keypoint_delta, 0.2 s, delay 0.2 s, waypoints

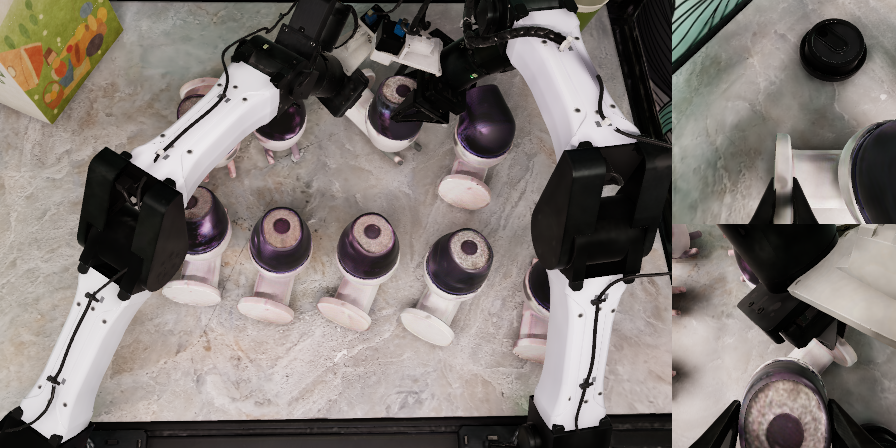R 110 706 473, -62 78 6, 10 0 100, 64. L 47 759 532, 47 76 45, 64 5 -77, 12. Camera 828, 2 93 37, 100 -2 0

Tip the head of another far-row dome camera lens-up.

R498502502500499516497499483 L500499499488503509503504491
